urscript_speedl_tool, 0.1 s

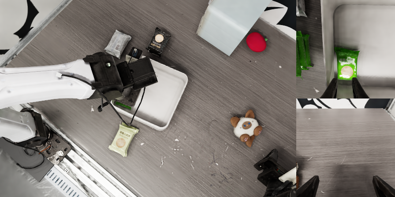R 391 710 -10, 58 49 65, 76 -2 -66, 85. L -67 699 197, 5 98 20, 92 3 -39, 22. Camera 763, 0 97 24, 100 0 0

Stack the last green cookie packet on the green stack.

speedl(in_tool([0.000, 0.000, 0.000, 0.00, 0.00, 0.00]), a=5) # right
rq_move(0) # right
speedl(in_tool([-0.014, 0.000, 0.042, 0.00, 0.03, -0.01]), a=5) # left
rq_move(206) # left
